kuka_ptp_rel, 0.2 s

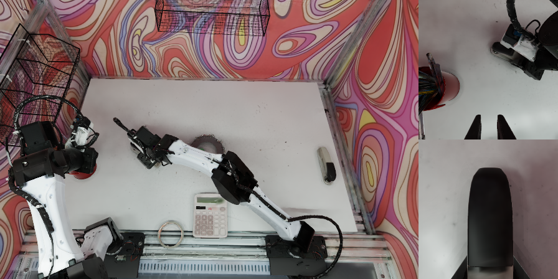R joints 60 151 131 -37 3 5, 327 234 17, 31 43 -85, 80 -60 -1, 33. L joints 25 55 65 -70 18 31, 218 344 238, 56 -10 -82, -18 -98 0, 15. Camera -123 -5 932, 50 0 -87, 1 -100 1

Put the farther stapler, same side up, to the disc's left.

R: PTP_REL {A1 -0.01, A2 0.17, A3 0.36, A4 -0.24, A5 -0.08, A6 -0.07}
R: GRIP(66.1)
L: GRIP(16.2)
